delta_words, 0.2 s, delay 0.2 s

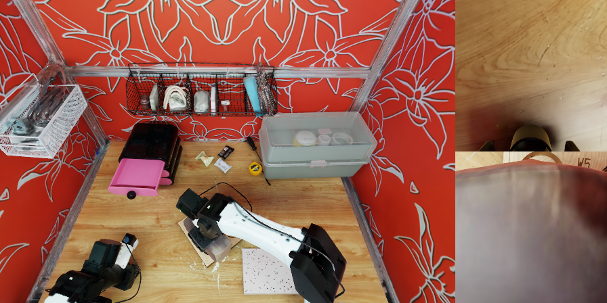R -68 751 298, -14 98 17, 72 -2 69, 65. L -329 852 224, 11 91 40, 96 1 -28, 49. Camera 877, 0 75 66, 100 1 0

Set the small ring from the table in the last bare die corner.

R down 3 close 41 L left 1 down 1 near 1 tipaway 0 close 1
